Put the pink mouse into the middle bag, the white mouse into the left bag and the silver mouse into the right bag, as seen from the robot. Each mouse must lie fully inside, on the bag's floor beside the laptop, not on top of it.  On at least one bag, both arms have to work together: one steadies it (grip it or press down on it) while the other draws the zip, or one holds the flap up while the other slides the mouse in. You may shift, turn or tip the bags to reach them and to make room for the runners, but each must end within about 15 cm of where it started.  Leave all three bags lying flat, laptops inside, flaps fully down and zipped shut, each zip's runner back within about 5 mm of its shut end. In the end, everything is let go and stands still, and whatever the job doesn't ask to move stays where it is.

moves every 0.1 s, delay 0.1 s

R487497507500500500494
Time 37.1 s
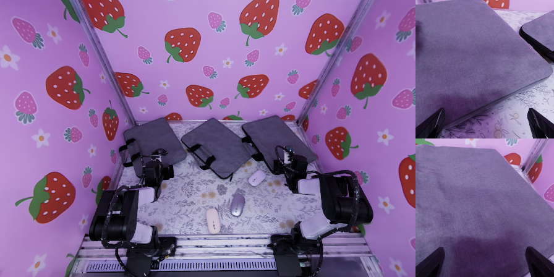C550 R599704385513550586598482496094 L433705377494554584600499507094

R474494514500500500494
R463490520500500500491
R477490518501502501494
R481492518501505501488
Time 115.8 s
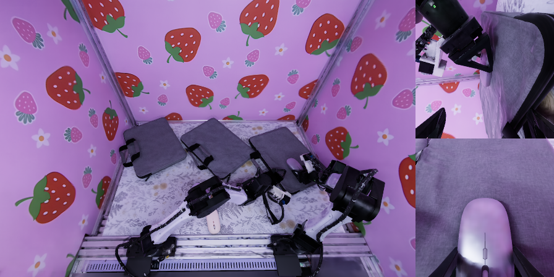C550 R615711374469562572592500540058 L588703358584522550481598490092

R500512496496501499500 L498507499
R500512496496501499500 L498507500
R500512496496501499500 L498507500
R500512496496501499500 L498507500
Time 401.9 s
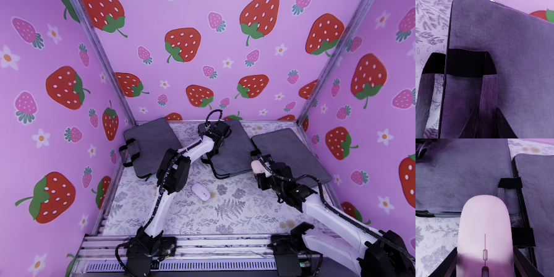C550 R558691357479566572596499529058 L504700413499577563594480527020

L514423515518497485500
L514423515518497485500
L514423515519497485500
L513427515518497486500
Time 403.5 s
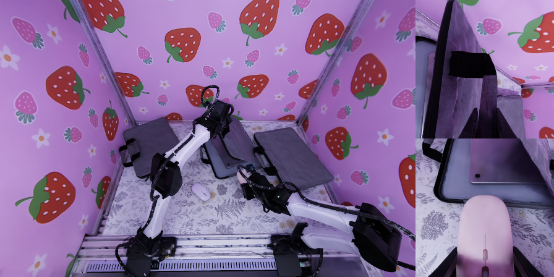C550 R539703348478572566594497535058 L517658417527557577574436521020

R466494504507507505500 L500502511504497499500
R466492505507508506500 L500502511504497499500
R469493506507507506500 L499502511504497500500
R472496505506506506500 L499502511504497500500
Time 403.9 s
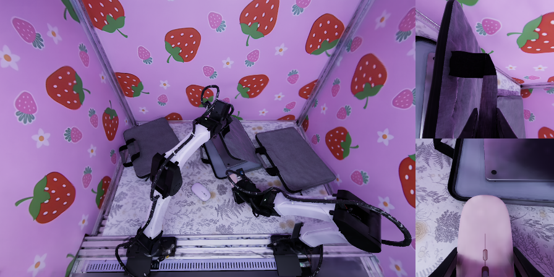C550 R529706346478571567594496535058 L517658417528557578574436521020

R478496507506507505500 L499503511504497500500
R480496507505506504500 L498504510503497501500
R484493507505505504500 L497505509503497501500
R487493507505505504500 L497505508502498501500
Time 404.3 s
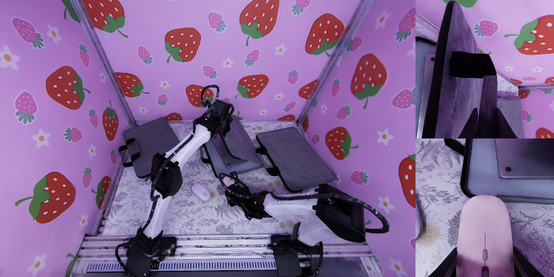C550 R523709345478570568594497533058 L517657418528555579573434520020

R489494507505505504500 L497505506
R488495506505504503500 L497506504
R489495506505504503500 L498506501
R488494507505504503500 L499506499
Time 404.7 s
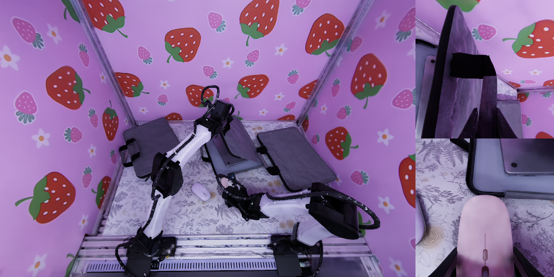C550 R521711345479570568595497532058 L518657420527552581572433519020

R488495507505504503500 L499506498
R489494507504504503500 L499506498
R492493507504504503500 L499506498
R494491507504503503500 L499505498
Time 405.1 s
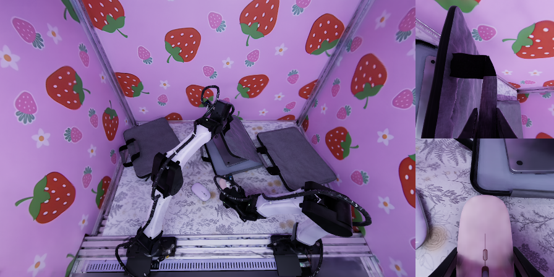C550 R519712345479570568595498532058 L518657420527552581572433519020

R496490507504503502500 L499505498
R496491506504503502500 L499505498
R497491506504503502500 L499505498
R497491506504503502500 L499505498
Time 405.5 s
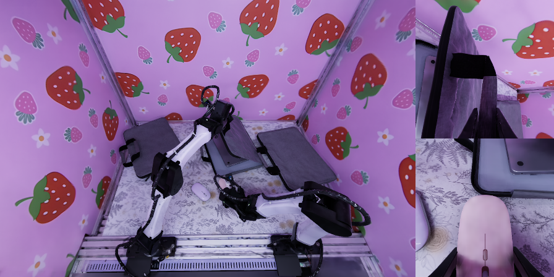C550 R519711345478569569595499531058 L518657420527552581572433519020

R497492506504503501500 L499505498
R497494504503502501500 L499505498
R498497502 L499505498
L499504498
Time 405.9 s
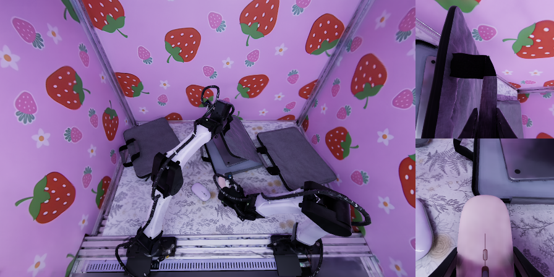C550 R518709346479566572596499529058 L517657420527553581573434519020

R501502500 L500504498
L500503498
L500502498
L501502498
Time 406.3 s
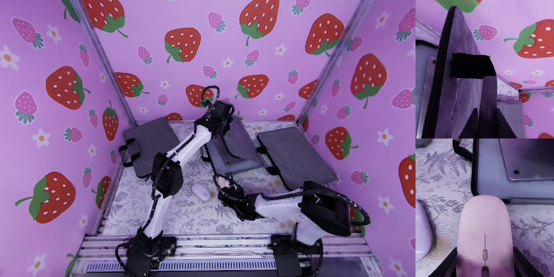C550 R518709347479566572596499529058 L517658420526553581573435519019

L501502498
L501502498
L501502498
L501502498
L501502498
L501502498
L501501499
L500501499
L500501499
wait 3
R497502513
R493504527
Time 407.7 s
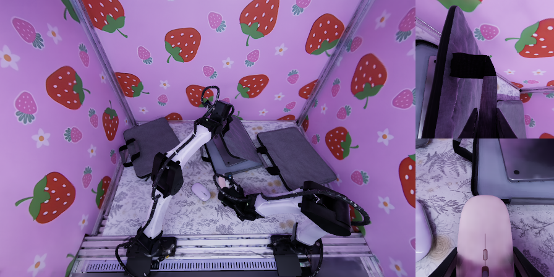C550 R518710347479566572596499529058 L517658420526554580574435520019

R488504538
R484500544
R482496540501497502500
R483496537501496502500
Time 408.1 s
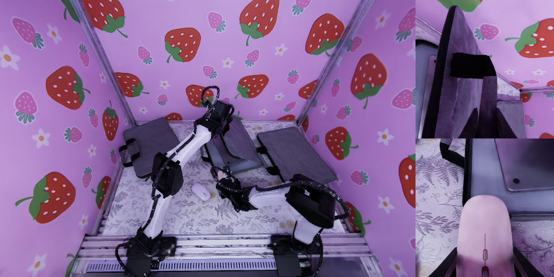C550 R516712360482567572597498526058 L517658420526554580574435520019

R485497535500496502500
R487498534500496501500
R488498533500496501500
R489497528500496501500
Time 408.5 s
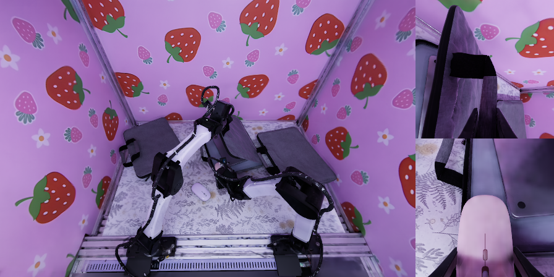C550 R513713371482567572596498526058 L517658420526554580574435520019

R490497523500496501500
R492497515500496501500
R492498513500497501500
R493498512
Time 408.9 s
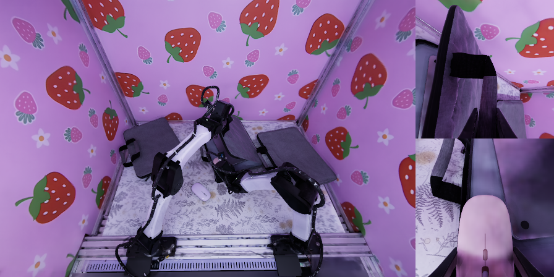C550 R512713376481567572596498528058 L517658420526554580573435520019

R493498513
R495497513
R495498512
R495498512
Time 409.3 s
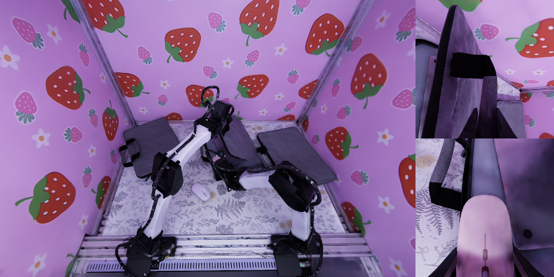C550 R511713380480567572596498528058 L517658420526554580573435520019

R495499511
R496499508
R497498505
R497498503
